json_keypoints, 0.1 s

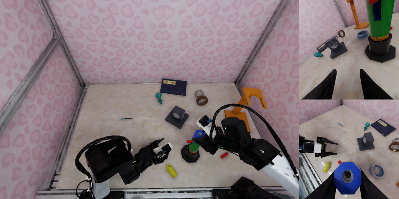R 211 -138 210, 52 54 -67, 72 -70 -1, 44. L 235 3 75, 66 -71 -26, -74 -54 -41, 55. Camera -108 85 871, 63 -1 -78, -1 -100 0
{"right": {"points": [149.4, -202.0, 289.8, 188.5, -115.4, 209.8, 234.3, -160.0, 209.4]}, "left": {"points": [155.7, 87.5, 106.0, 207.1, -17.5, 59.7, 262.5, 22.9, 90.5]}}

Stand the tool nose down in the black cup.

{"right": {"points": [148.4, -203.0, 279.0, 204.2, -130.8, 200.3, 218.5, -144.8, 200.2]}, "left": {"points": [155.7, 87.5, 106.2, 207.2, -17.4, 59.9, 262.3, 22.8, 90.6]}}
